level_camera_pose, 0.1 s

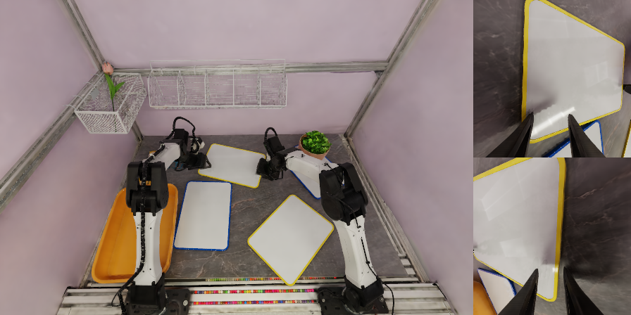R 110 771 531, -35 90 28, 88 41 -22, 34. L -155 763 573, 49 83 26, 87 -44 -23, 48. Camera 793, 0 77 63, 100 0 0
R527693383465590528588541478034 L461691393549583526587456477048

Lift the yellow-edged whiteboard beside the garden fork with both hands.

R527693383465589528588541478034 L457686396549582530587457476048
